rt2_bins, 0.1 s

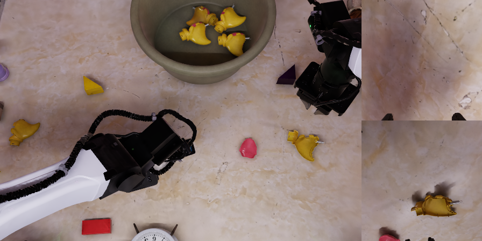R 333 -241 116, -2 0 -100, -62 -79 1, 16. L 237 124 75, 41 8 -91, -87 -27 -42, 52. Camera -7 -1 850, 39 4 -92, 2 -100 -4

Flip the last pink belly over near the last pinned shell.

0 128 128 128 128 128 128 212 126 142 128 127 141 120 116
